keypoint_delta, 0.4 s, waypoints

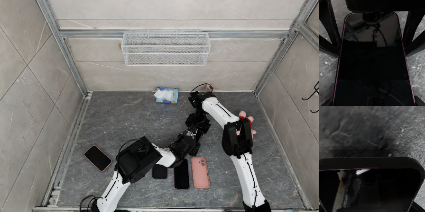R 206 875 540, -2 99 -10, 85 -3 -53, 74. L 171 886 482, 45 54 71, 85 -1 -53, 75. Camera 899, 0 77 63, 100 0 0

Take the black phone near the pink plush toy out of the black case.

R497498496513498494483502514 L501482496504515489476509503
